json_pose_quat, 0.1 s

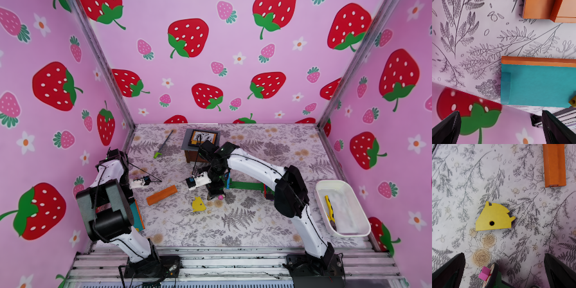R 274 109 103, -15 40 -91, 91 42 4, 92. L 253 471 71, -10 28 -95, -87 -49 -5, 91. Camera -122 61 885, 64 0 -77, -1 -100 -1
{"right": {"position": [0.274, 0.109, 0.103], "rotation": [0.173, -0.521, -0.826, -0.131], "gripper": 0.092}, "left": {"position": [0.253, 0.471, 0.071], "rotation": [0.097, -0.855, 0.497, 0.116], "gripper": 0.091}}

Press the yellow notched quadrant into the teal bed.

{"right": {"position": [0.258, 0.114, 0.084], "rotation": [0.191, -0.501, -0.837, -0.111], "gripper": 0.093}, "left": {"position": [0.245, 0.480, 0.073], "rotation": [0.092, -0.849, 0.501, 0.142]}}
